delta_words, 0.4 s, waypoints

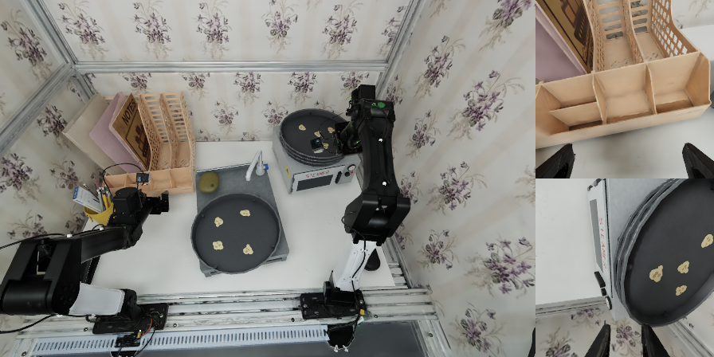R 243 564 578, -8 90 42, -22 -43 88, 24. L -398 738 511, -7 45 89, 99 10 3, 88. Camera 844, 2 78 62, 100 -2 0

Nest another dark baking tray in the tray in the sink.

R right 3 down 13 away 3 tipnear 2 tipleft 1 open 1 L right 0
